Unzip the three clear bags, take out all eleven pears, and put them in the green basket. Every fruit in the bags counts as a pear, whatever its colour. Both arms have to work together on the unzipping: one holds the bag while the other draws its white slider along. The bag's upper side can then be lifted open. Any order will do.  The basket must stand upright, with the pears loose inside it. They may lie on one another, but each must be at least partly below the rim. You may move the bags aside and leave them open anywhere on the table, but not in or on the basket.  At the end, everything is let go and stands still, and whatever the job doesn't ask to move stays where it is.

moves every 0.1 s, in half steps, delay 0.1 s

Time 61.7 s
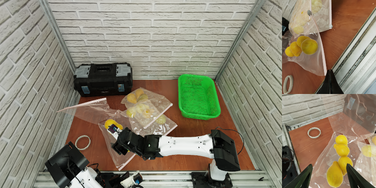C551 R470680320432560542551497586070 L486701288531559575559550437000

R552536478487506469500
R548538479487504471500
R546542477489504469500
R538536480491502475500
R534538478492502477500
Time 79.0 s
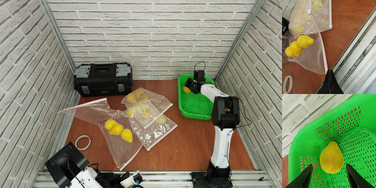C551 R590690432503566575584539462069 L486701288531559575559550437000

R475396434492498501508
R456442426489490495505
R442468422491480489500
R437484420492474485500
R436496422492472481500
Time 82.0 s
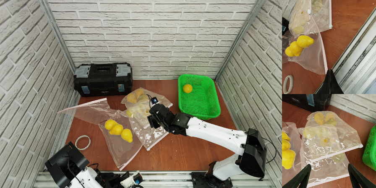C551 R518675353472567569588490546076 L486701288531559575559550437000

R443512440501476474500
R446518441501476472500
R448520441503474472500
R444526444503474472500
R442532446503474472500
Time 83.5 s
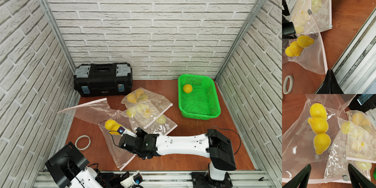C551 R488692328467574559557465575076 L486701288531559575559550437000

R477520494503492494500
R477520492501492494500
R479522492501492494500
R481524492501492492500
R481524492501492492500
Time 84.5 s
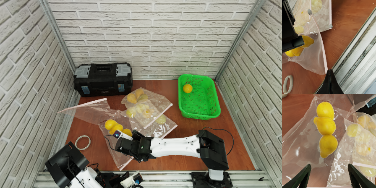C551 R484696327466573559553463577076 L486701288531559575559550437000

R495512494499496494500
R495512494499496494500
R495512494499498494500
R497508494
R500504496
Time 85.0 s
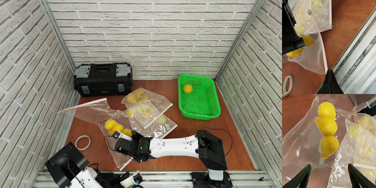C551 R483697327466574558551462577076 L486701288531559575559550437000

hold
R504502500
R504502500
hold
hold
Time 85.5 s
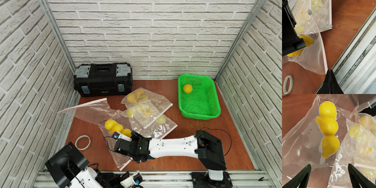C551 R484697326467574558550462578076 L486701288531559575559550437000

hold
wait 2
R489504511494514497500
R478508520485526492500
R475514529479538490500
R491524531474546485500
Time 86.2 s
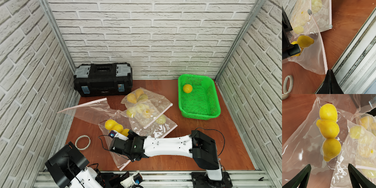C551 R476697328471576558556464575076 L486701288531559575559550437000

R512542535474542483500
R520556536476534482500
R530572533482522484500
R528578533487512489500
R519570528491506495500
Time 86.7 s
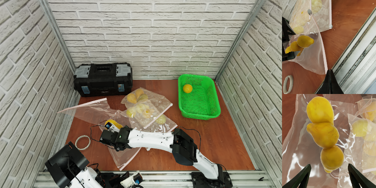C551 R475705336488583554566467567076 L486701288531559575559550437000

R511560525494504499500
R504544516
R503532508
R506522501496500498495
R508520501496500498495
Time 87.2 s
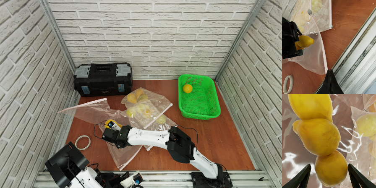C551 R475711340488584553568468566075 L486701288531559575559550437000

R508516499496500496492
R506512499498500498492
R502506500498500498492
R502506498498500498494
hold
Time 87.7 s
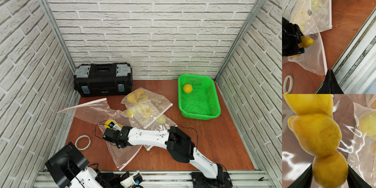C551 R476713340489585552568468566062 L486701288531559575559550437000

hold
hold
R500496500
R500496500
R500496502
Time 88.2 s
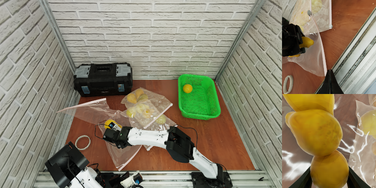C551 R476714339490585551568468566060 L486701288531559575559550437000

R500494502
R498492502502500502495
R498494502502500502495
R498494502502500502492
R498492502502500502492
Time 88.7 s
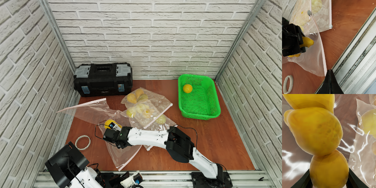C551 R476714339490585551567468567054 L486701288531559575559550437000

R498494502502500502492
R498494502502500502492
R498494502502500502492
R498494502502500502492
R498494502502500502495
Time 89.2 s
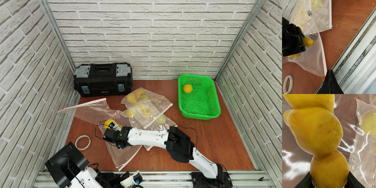C551 R476714339490585551567468567048 L486701288531559575559550437000

R498494502502500502495
R499452494500500502506
R501408486
R504368479
R505340473
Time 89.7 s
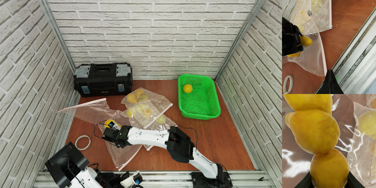C551 R475707340490585551567468567048 L486701288531559575559550437000

R511378473
R520428476
R528478483499502490500
R525498487497502490500
R515498490499502494500
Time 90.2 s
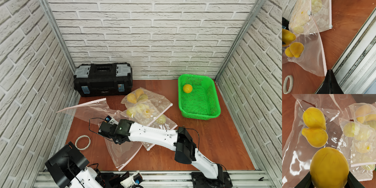C551 R475692337488585552568469567048 L486701288531559575559550437000

R511496491
R507496493
R505496493
R502496496
R502496498
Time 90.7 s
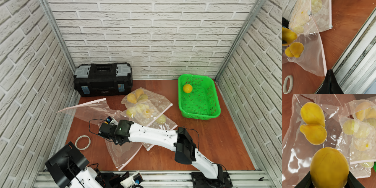C551 R476692336490585552567468566048 L486701288531559575559550437000

R500494500
R500494500
R500494500
R500494500
hold
hold
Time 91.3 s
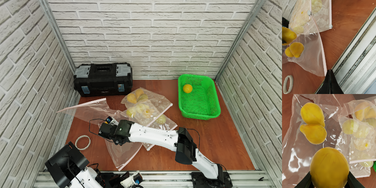C551 R477691336490585552568468566048 L486701288531559575559550437000

hold
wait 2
R520468516501508506500
R541432530501518512500
R561420544504524516500
R570420553504526518500
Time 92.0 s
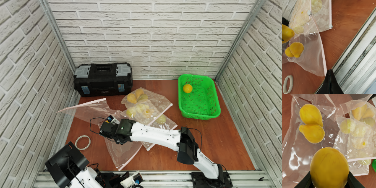C551 R480685338488584553572470563048 L486701288531559575559550437000

R574442555504524516500
R570470553501522514500
R566490553501522514500
R560494556504522518500
R557494560504522522500
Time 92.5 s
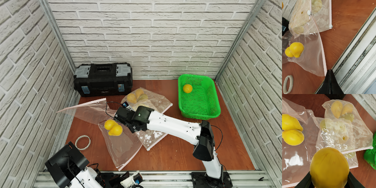C551 R497677348492583556582474550048 L486701288531559575559550437000

R553492561504520524500
R550492559504518524500
R548496559504516524500
R548500557502516524500
R548500557502514522500
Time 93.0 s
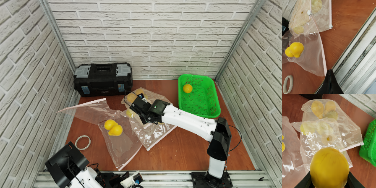C551 R512676359494580560591480536048 L486701288531559575559550437000

R548498559504512522500
R548498559504512522500
R548498559504512522500
R549496561504512522500
R549498561504510522500
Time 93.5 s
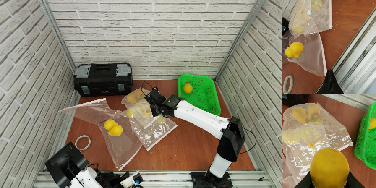C551 R527676370495578562597488523048 L486701288531559575559550437000

R548498559504510522500
R548496559506510521500
R549494561506510521500
R549494561506508521500
R551494563506508521500
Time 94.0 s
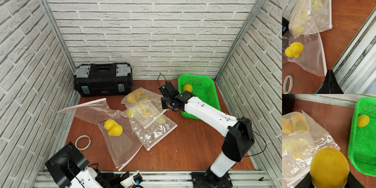C551 R542676380497577564599496510048 L486701288531559575559550437000

R551496563506508521500
R549494563508508521500
R549494563508508521500
R551494563508508519500
R551496565508508519500
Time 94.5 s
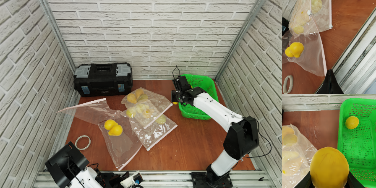C551 R557675390498575566600505498048 L486701288531559575559550437000

R551498567508508519500
R552500571508508519500
R550500575508508519500
R551498581508508519500
R551496583510508519500
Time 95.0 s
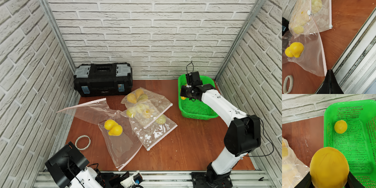C551 R572675399500574567598513485048 L486701288531559575559550437000

R551494581510510519500
R554496579510510519500
R556498579510510519500
R558498578510510521500
R559500580510512521500
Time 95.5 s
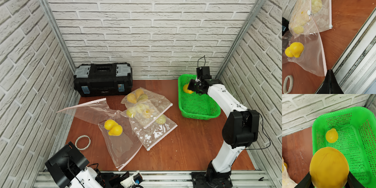C551 R584674409502572569595520476048 L486701288531559575559550437000

R559500580510512521500
R558500578510512519500
R560510576508512521500
R560522574506514521500
R560532570504514522500
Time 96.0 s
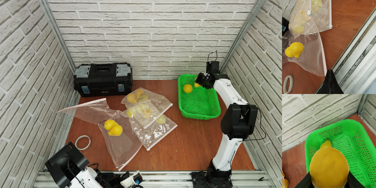C551 R599673422504569572589530466048 L486701288531559575559550437000

R547556563502510518500
R534574559501504514500
R524582556503500512500
R514586557507498509500
R508582555511496507500
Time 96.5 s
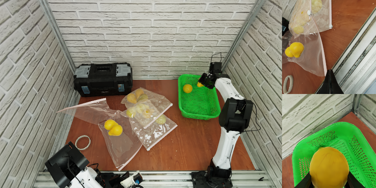C551 R608685430506572570584534458048 L486701288531559575559550437000

R505580552511496505500
R502570542509496505500
R504568536507496505500
R501564532507496505500
R501560530507496505500
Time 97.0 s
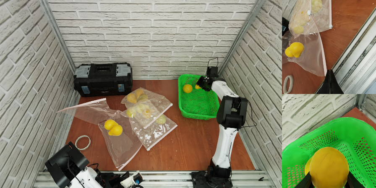C551 R609694434505570571584535459048 L486701288531559575559550437000

R503558526507496505500
R502556522505496506500
R502550520505496506500
R502548520504496504500
R502548516504496504500
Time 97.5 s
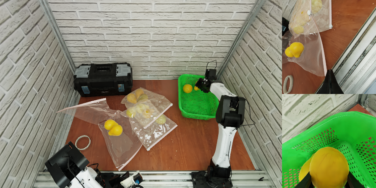C551 R609700436505569572584536459048 L486701288531559575559550437000

R501552514502496504500
R501552514503496506500
R500548516503496506500
R500542516503496506500
R501536514503496506500
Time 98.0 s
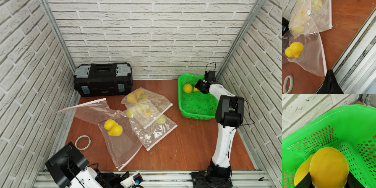C551 R609703436505569572584536459048 L486701288531559575559550437000

R501534514503496506500
R501532514502496504500
R501534512502496504500
R501530510
R501516506
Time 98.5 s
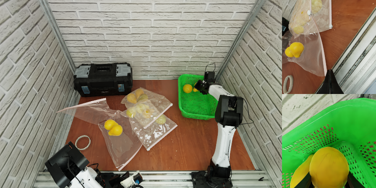C551 R609707437504569572584537460048 L486701288531559575559550437000

R498502504
R498494504
R498496502
hold
hold
